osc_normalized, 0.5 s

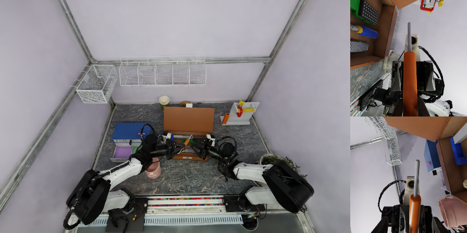R 264 -49 188, 51 86 0, -22 14 -97, 49. L 238 14 195, 24 -95 -19, 23 -13 96, 15. Camera -115 52 888, 63 0 -77, -1 -100 -1

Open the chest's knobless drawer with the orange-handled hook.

[-0.002, 0.001, 0.002, 0.000, 0.000, 0.000, -0.05, 0.003, -0.003, 0.002, 0.000, 0.005, 0.000, 1.00]
